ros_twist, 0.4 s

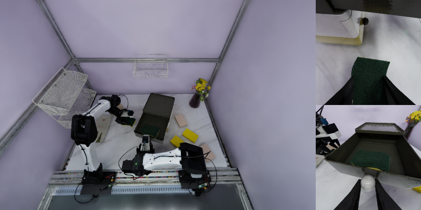R 172 -5 166, 93 -8 -35, -8 -100 0, 29. L 360 147 110, -12 -58 -81, -98 22 -1, 56. Camera -122 -59 891, 63 -2 -77, -2 -100 1

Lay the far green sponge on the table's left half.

right_twist: {linear: {x: 0.000, y: -0.001, z: 0.001}, angular: {x: 0.00, y: 0.00, z: 0.00}}
right_gripper: {position: 0.018}
left_twist: {linear: {x: -0.025, y: -0.007, z: -0.139}, angular: {x: 0.07, y: 0.11, z: -0.03}}
left_gripper: {position: 0.016}
